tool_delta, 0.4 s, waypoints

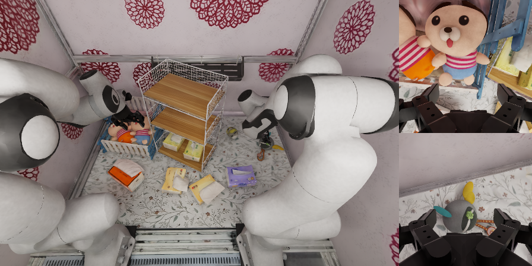R 382 738 616, 57 82 2, -17 15 -97, 85. L -324 670 607, 22 97 11, 98 -22 1, 85. Camera 878, 1 76 65, 100 -1 0

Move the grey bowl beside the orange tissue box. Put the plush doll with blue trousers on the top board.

R469477503487502489500 L500500500500499500500
